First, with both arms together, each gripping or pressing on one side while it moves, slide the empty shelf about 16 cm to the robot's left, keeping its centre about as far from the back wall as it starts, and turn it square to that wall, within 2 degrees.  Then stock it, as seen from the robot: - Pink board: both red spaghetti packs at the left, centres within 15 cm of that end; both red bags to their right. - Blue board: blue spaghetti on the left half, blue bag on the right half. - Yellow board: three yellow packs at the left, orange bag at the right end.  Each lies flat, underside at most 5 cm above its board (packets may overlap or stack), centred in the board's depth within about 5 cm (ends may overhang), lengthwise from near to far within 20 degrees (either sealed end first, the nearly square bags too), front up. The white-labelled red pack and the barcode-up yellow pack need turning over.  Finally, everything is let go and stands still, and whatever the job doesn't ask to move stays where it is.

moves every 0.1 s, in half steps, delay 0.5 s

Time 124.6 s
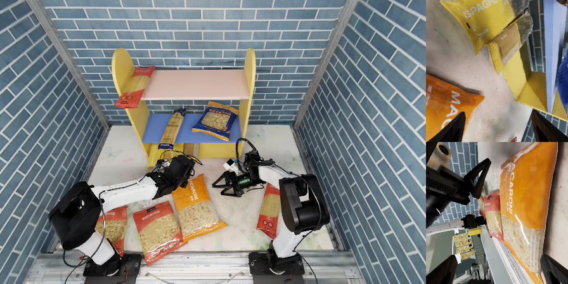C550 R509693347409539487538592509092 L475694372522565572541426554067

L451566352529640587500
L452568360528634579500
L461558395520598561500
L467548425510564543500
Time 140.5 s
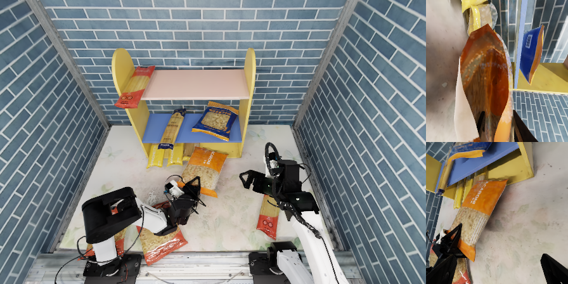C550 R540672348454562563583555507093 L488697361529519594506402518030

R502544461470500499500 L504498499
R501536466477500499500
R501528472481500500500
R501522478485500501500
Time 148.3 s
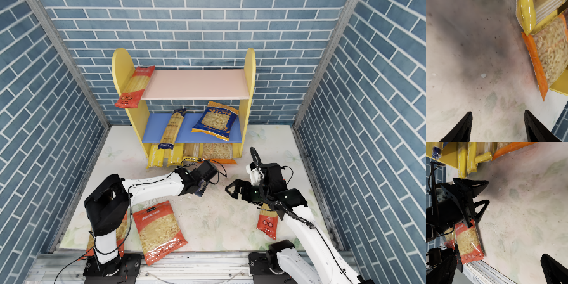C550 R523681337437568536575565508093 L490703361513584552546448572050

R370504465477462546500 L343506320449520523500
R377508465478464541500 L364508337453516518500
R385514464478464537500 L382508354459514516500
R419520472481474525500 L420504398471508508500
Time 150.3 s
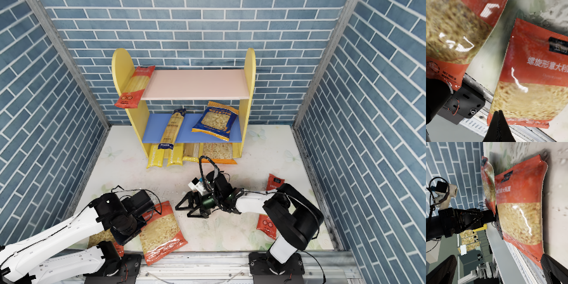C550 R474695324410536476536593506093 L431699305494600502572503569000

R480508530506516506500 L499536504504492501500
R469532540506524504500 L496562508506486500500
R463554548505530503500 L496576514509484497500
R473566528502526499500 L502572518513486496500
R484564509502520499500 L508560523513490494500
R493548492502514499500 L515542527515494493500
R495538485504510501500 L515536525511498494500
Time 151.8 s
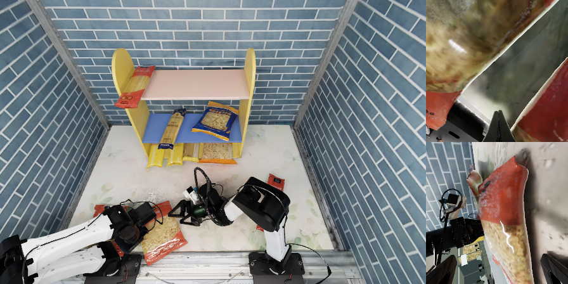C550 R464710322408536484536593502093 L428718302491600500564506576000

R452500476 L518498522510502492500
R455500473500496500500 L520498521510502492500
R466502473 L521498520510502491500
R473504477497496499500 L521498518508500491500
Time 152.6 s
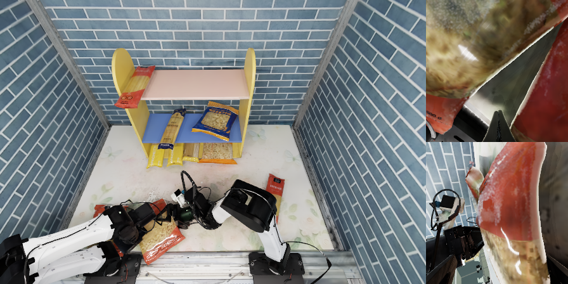C550 R452711319408536484536593505092 L426719302488599500564508576000

R491500490501500502460 L518498509504500492500
R487488492503500508460 L520498508503500491500
R489498493501502504460 L520498508503500491500
R495518497496506495464 L524498509502500487500
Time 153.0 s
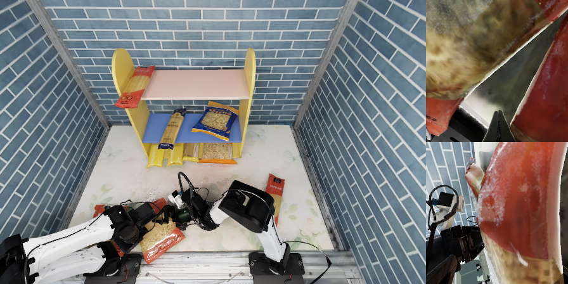C550 R450712318409537483537593505083 L426719303488599501564507576000

R497520497496506495465 L525498506502500487500
R496524495496506493466 L525498506502500487500
R501522496496506493466 L522494503500500487500
R505520496495504491490 L518492503500500487500
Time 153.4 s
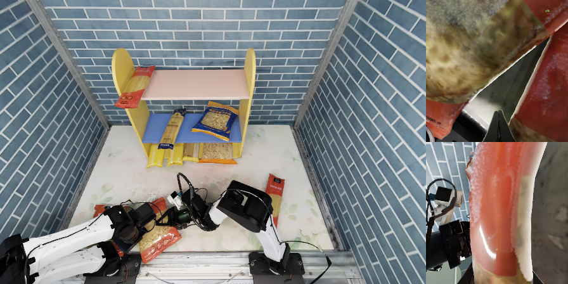C550 R450711317408534480534594507036 L425719303486599502564508576000

R510514499494504489490 L514482504501502489500
R513512502494504487490 L509472508501504491500
R514492516493504485490 L501438529508504497500
R516472530491504484490 L496404552512504504500
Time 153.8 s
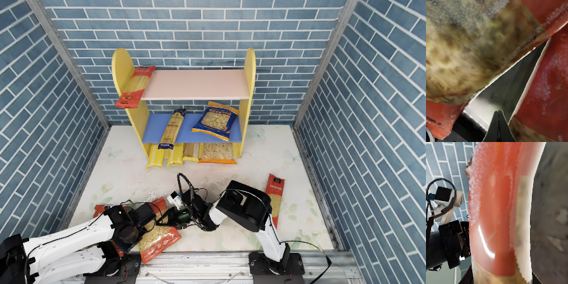C550 R449712317408534480533594507035 L425719303485599503564508576000

R514442535493504485490 L490366579519504513500
R511416532495504491490 L472354581516506524500
R508408531502504499490 L444372554504506539500
R503406528507504508490 L432388535496504544500
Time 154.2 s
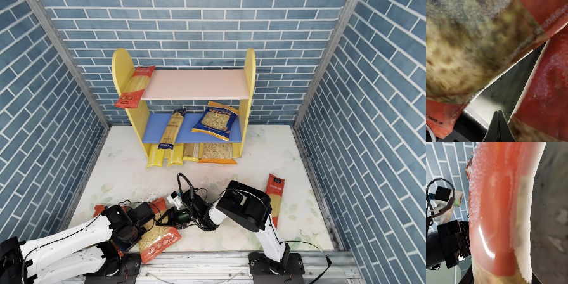C550 R449712317408534480533594507035 L425718303487599503564506576000

R495416523511502515490 L435430507486504540500
R490420520515500520490 L444458489482502533500
R488422521516500522490 L449488468478504528500
R486420521516500524490 L455498460478502524500
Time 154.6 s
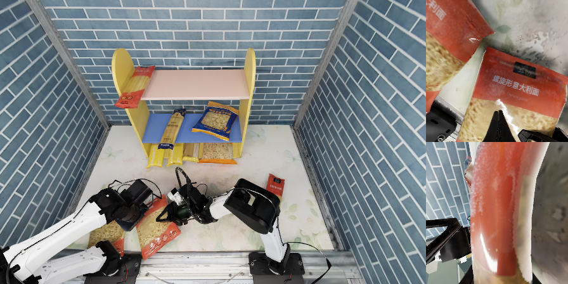C550 R451708320412541479542591501034 L431697322494597522562487577000

R486420521516500524490 L459498459480502521500
R486420521516500524490 L461498460482502521500
R487424519516500522490 L462498462483502518500
R488438515513500519490 L463498464483502518500
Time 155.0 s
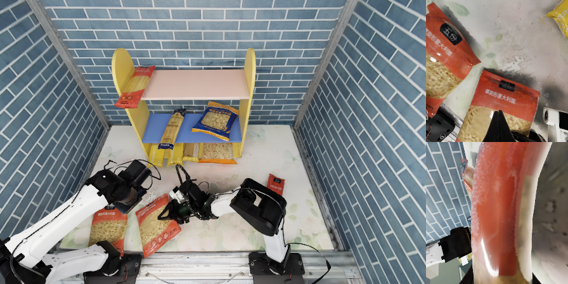C550 R452706320413545479546589497034 L428685331485595526563489577000

R492462507509498514490 L467498465485500518500
R494488502504498507490 L473498469486500515500
R499502498 L479500473487500511500
R499506498 L484502478488500508500
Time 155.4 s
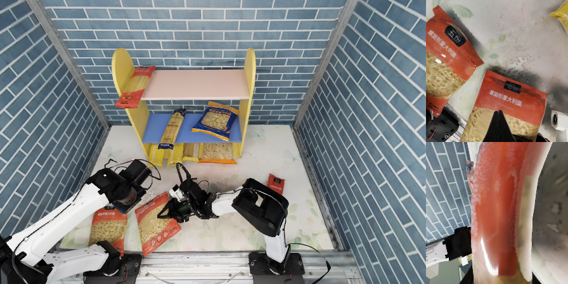C550 R452703321412543480544590499034 L427685331483596524564492577000

R499506498 L490502482491500505500
R501508497 L494502489
R501508497 L499500496
R501508497
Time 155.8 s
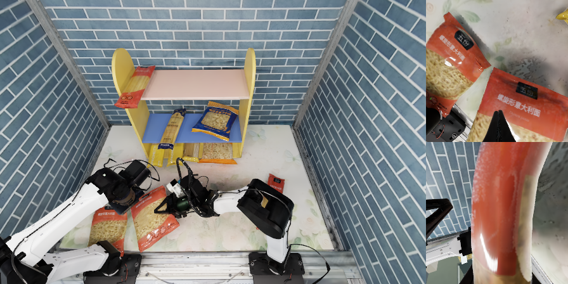C550 R450696323409537482537593504034 L425684329479595522564497577000

R501508497
R501510497
R501508497
R501508497
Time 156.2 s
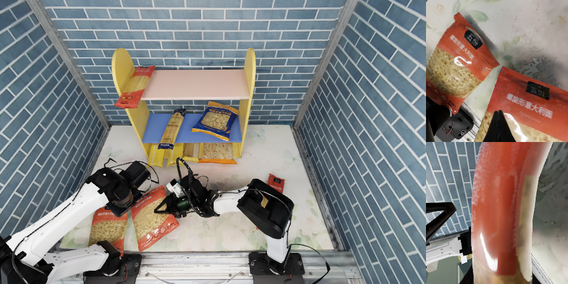C550 R450695323409536482536593505034 L423684326476595518564502576000

R502508499
R501508497
R502508499
R502508499
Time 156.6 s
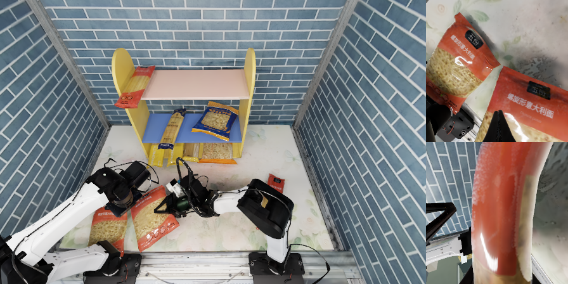C550 R450695323409536482536593505034 L423684326475595517564503576000

R502508499
R502508499
R502508499
R502508499
R502506499
R502504499
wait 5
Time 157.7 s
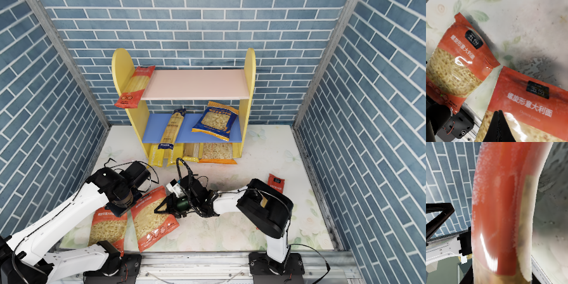C550 R450696323409537482537593504034 L423684326475595517564503576000

hold
hold
hold
R513498508498510501490 L525504517511502490540
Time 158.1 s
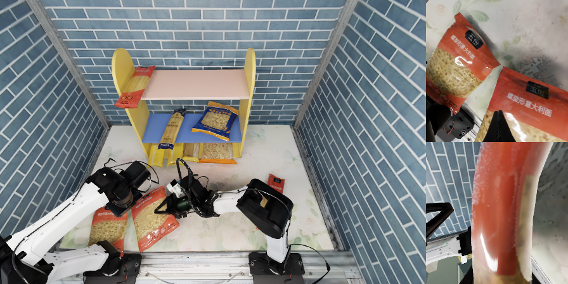C550 R450696323409537482537593504034 L423684326475595517564503576000

R527498518499518503490 L547508535522504478540
R557480538499536509490 L587510558539508460540
R579448560503552516490 L618512568554512446540
R597404582511568526490 L638500568561514436540
R603376594516576535490 L649482567564516426527
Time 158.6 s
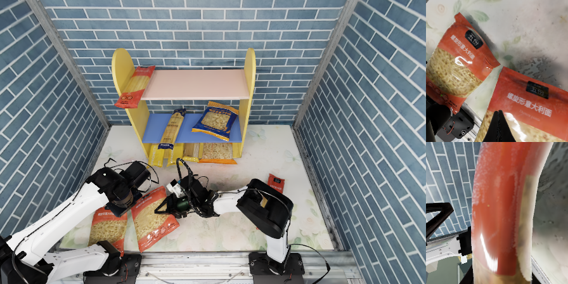C550 R451696323409537482537593504034 L423684326476595518564502576007

R606368598518578536490 L652456557564516420511
R612378596516580535490 L650436547562518414500
R617386594513580534490 L647412529559520411500
R623392592513580532490 L640396515558522407500
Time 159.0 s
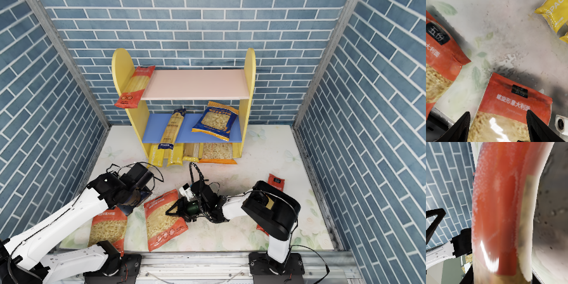C550 R462701324409540493540591494034 L434686333492593535567478571073

R627392591513580532490 L627378494555526406500
R630392587513580532490 L613366477552528403500
R623404577509572528490 L590364468548526408500
R614416565506564525490 L572366463541524415500
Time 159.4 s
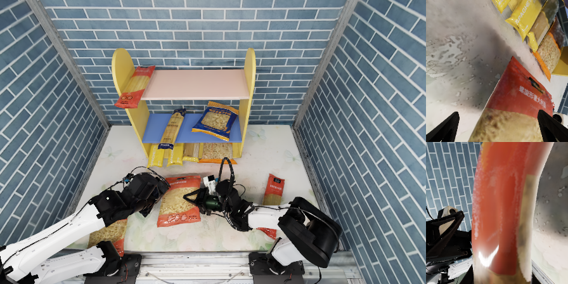C550 R479687335408527528525596488034 L453685339526577558560440553091

R583440546504548518490 L549392471531518435500
R558454529504534513490 L533414479522514453500
R534470520503522509490 L518436485516508467500
R525474517503516508490 L511454488513506475500
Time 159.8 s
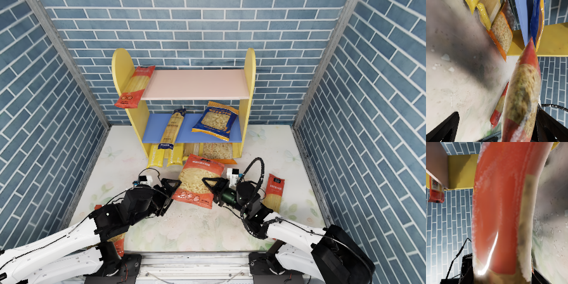C550 R497672346420511559506599490034 L470675337558547567536412530091

R522474516504516507490 L507464489510506480500
R519472513504514507490 L506470492509504482500
R519472513506514506490 L504470492508504485500
R519470513506514506490 L504470492508504485500
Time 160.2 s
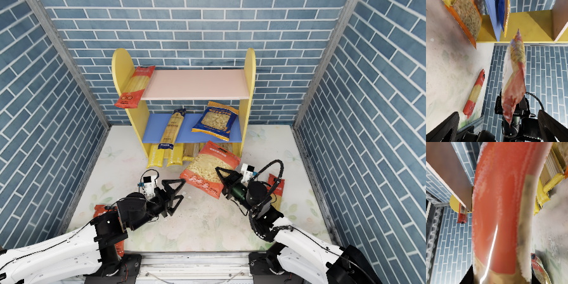C550 R507664351432503573497600492034 L478666334571524566516403518091

R516470511506512506490 L504472492506504485500
R511474509506508506490 L504478494506504487500
R506480506504506505490 L505484496504502492500
R501482504 L504490499
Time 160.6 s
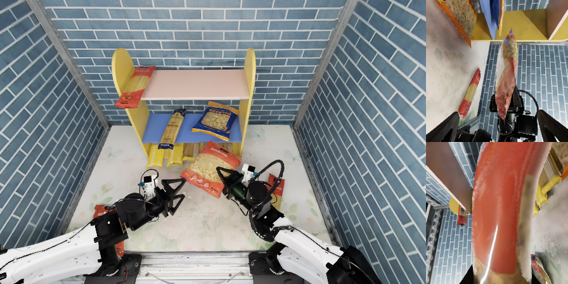C550 R508665352433504574497600491034 L478664334572521566513402516091

R499482503 L502492499
R496482499 L499496503
R495484497
R495490497
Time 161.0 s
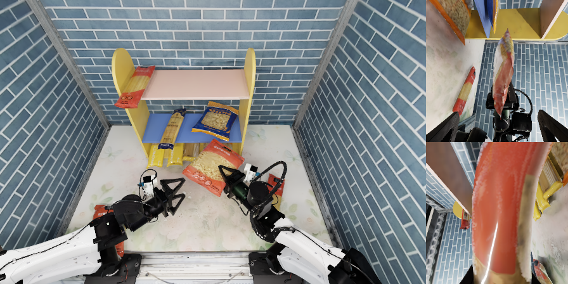C550 R510663353437503578495600492034 L479662333574516565509401514091

R497496497
R497496499
hold
hold
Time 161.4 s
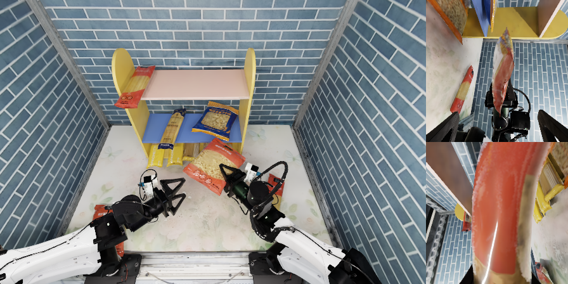C550 R510662354438502579494600493034 L479661333575514565507401513091

hold
hold
hold
hold
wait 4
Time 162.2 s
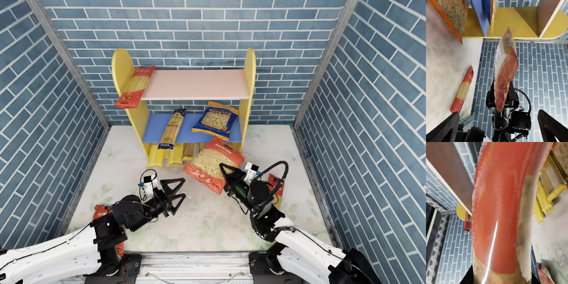C550 R510661354438501579493600494034 L479661333575514565507401513091

hold
hold
hold
hold
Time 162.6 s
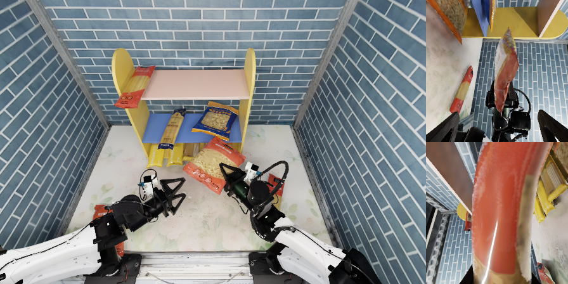C550 R510661354438500579493600494034 L479661333575514565507401513091

hold
hold
L511486507503500495500
L521474514506502492500
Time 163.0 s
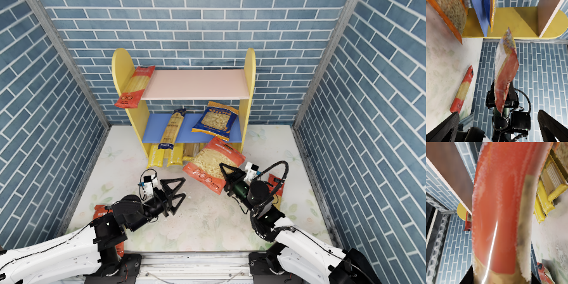C550 R510661354438500579493600494034 L479661333575514565507401513091

L543472534507502489500
L559468550509502489500
L569476561508500491500
L571480561506502492500
L553488546506502494500
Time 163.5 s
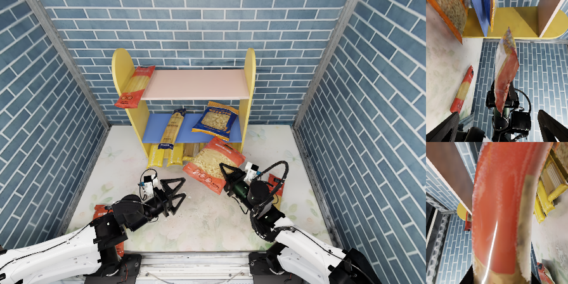C550 R510661354438500579493600494034 L480661333575514565508401513091

L536496532504502494500
L515498514505500496460
L504496507503500497460
L499490503505500496460
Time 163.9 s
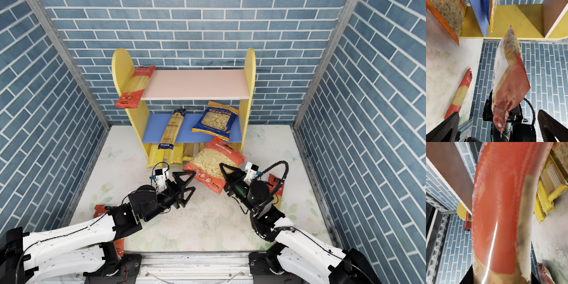C550 R510661354438500579493600494034 L489661341574516565509401514091

L496492501503500497460
L496498499502500499460
L493508498501500502472
L493506498501500502475
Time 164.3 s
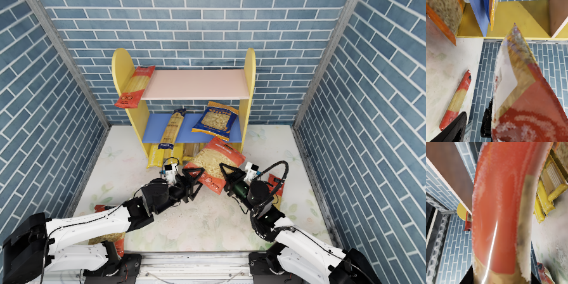C550 R510661354438500579493600494034 L495663346575517564509402515063

L492504496501500502475
R502498499502500499540 L492506496501500502475
R502498499502500499540 L493504498
R501504497499500498540 L493504498
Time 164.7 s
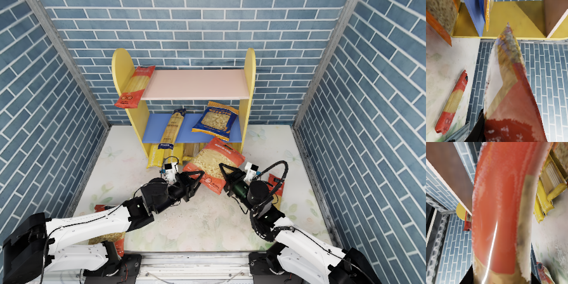C550 R510661354438501579493600493034 L495661346575514565507401513026

R499522498494498494509 L495494497
R504530492491500492516 L491492499505502496490
R509536489491500490512 L490492501504504494490
R516542480489500491506 L482490508504504494490
R525554475485500488500 L475492515505502496490
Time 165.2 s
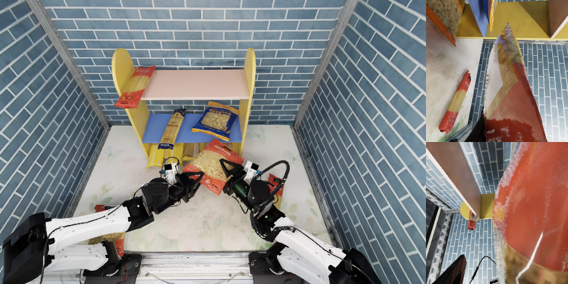C550 R510659354438498578491600496074 L495663346574517565509402515026

R527564468483500487500 L461500528
R530574469480502484500 L450508540501492502490
R529578472479502482500 L444498548501484504490
R525580475479500480500 L447486545502480506490
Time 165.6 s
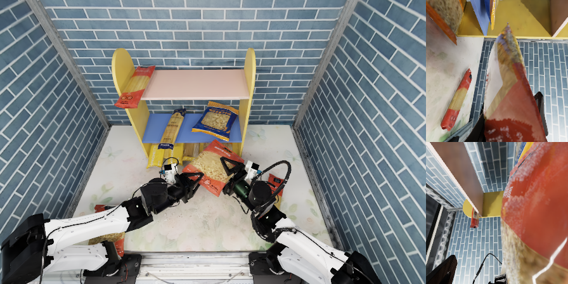C550 R510656352437495578490599498092 L494663345576517563509402515026

R515590482477496470500 L459438528508476504490
R505600490475492458500 L469390514513472500490
R492626501467490446500 L485308499527474485490
R487638504461488439500 L494234487541476470490
